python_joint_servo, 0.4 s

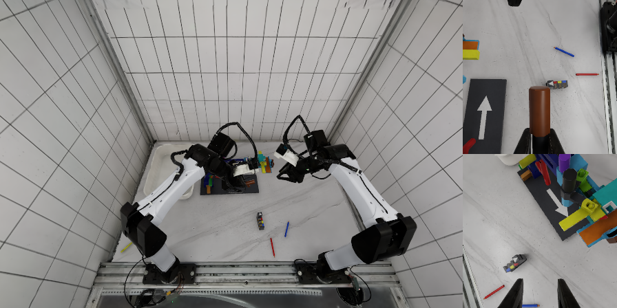R joints 12 87 89 -68 -34 -37, 308 -142 264, 20 61 -77, 86 -48 -16, 29. L joints -35 94 98 -67 30 41, 258 16 273, 1 -63 -78, -100 -6 4, 11. Camera -120 61 893, 65 0 -76, 0 -100 0
right.servo_j([0.202, 1.523, 1.553, -1.190, -0.595, -0.651])
right.gripper.move(0.029)
left.servo_j([-0.617, 1.646, 1.716, -1.175, 0.520, 0.721])
left.gripper.move(0.011)

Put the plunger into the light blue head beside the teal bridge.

right.gripper.move(0.030)
left.servo_j([-0.534, 1.706, 1.756, -1.206, 0.828, 0.510])
left.gripper.move(0.000)
